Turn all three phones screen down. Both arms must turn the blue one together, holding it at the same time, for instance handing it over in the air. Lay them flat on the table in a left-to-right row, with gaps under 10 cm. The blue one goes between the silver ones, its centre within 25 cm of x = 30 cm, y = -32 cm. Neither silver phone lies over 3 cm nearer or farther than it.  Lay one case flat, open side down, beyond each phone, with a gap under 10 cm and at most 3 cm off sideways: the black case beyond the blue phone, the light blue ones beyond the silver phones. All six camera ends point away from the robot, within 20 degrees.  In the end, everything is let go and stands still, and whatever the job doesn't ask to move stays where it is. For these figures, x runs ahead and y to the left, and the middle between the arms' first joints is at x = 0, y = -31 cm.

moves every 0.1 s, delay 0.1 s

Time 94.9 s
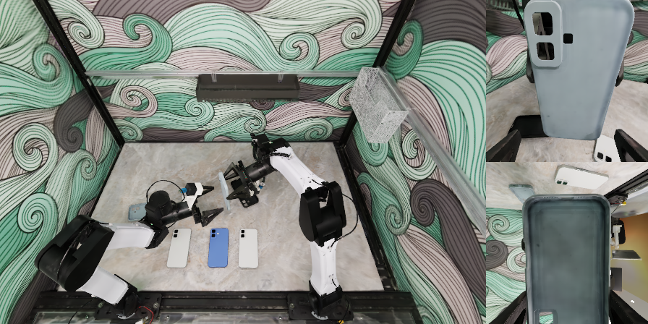C550 R484660358413537469533499406073 L481673358592505539539499408093

R499503500 L518495508502503499500
R499503500 L515495507502503499500
R499503500 L512497505
R499503500 L510496505
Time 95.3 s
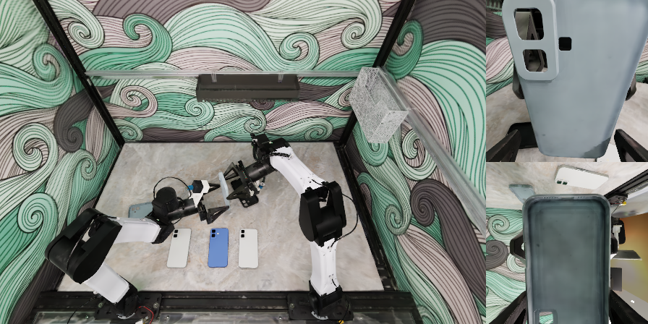C550 R484660358413537469533499406073 L485673360593505536536500407093

R499503500 L508495504
R499503500 L506496503
R499503500 L505497503501501499469
R499503501 L505497503501501499469
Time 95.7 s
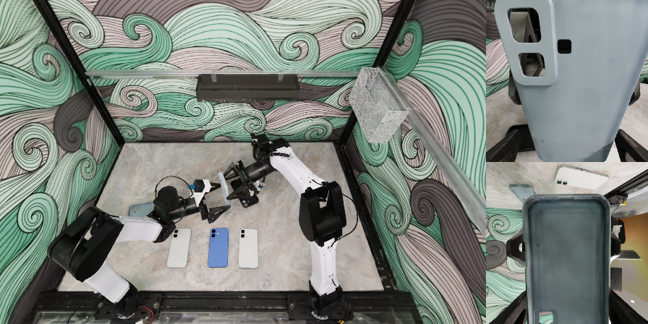C550 R484660358413537469533499406073 L486672360594505535535500406078

R499503500 L505497503501501499483
R500503500 L503496505501499499489
R499503500 L503497506501499499489
R499503499 L503497505501499499489
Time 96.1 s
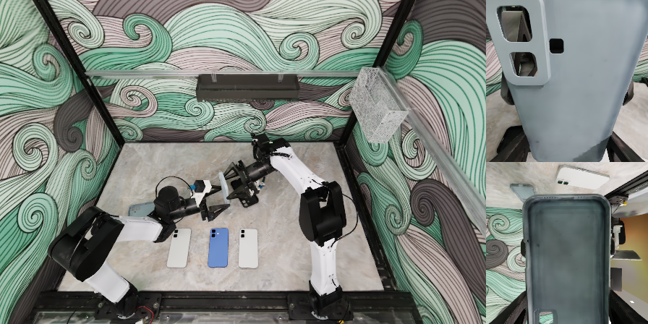C550 R484660359413537469533499406073 L486672359594505534534500406074

R499503499 L503497505
R499503500 L502497504
R499503500 L502497504
R499503499 L502497504
R499503499 L502497504
R499503500 L502497504
R499503500 L502497504
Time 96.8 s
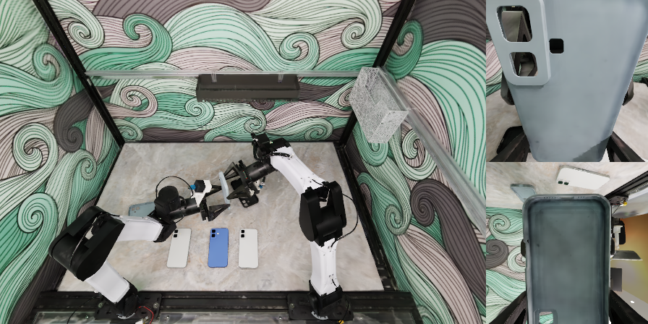C550 R485660359413537469533500406073 L487672360594504534534500406074

R499503499 L502496504
R499503499 L501497503
R498503499 L501497503
R498503499 L500497503
